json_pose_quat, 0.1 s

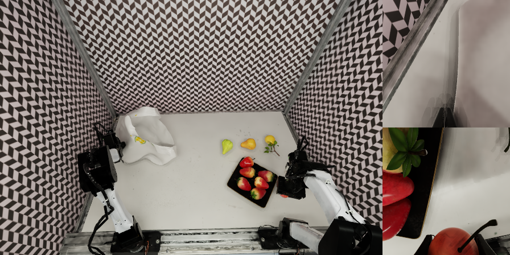R 162 -335 84, 1 -2 -100, -34 -94 1, 41. L 462 486 23, 65 27 -71, 39 -92 0, 2. Camera -108 65 889, 63 0 -77, -2 -100 -2
{"right": {"position": [0.162, -0.335, 0.084], "rotation": [0.007, 0.985, -0.171, 0.008], "gripper": 0.041}, "left": {"position": [0.462, 0.486, 0.023], "rotation": [0.076, -0.906, -0.182, -0.375], "gripper": 0.002}}

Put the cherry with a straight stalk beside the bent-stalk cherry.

{"right": {"position": [0.176, -0.370, 0.062], "rotation": [0.007, 0.989, -0.146, 0.008], "gripper": 0.000}, "left": {"position": [0.463, 0.483, 0.023], "rotation": [0.073, -0.906, -0.181, -0.376], "gripper": 0.000}}
